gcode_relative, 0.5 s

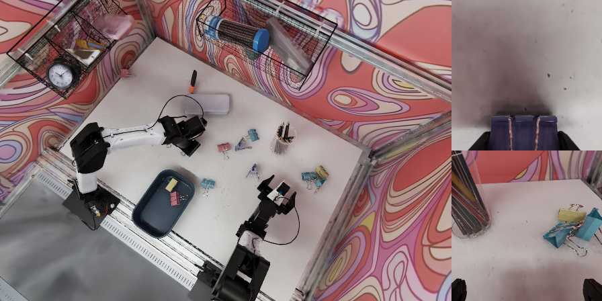R 408 -309 72, 93 -12 -34, -13 -99 1, 94. L 368 97 23, 18 -2 -98, -18 -98 -1, 49. Camera 156 -215 1037, 26 16 -95, 53 -85 0

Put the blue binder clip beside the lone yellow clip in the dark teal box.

T2 G91 G1 X-43.9 Y-9.3 Z54.2 A-0.2 B-0.6 C-15.2 S6.0
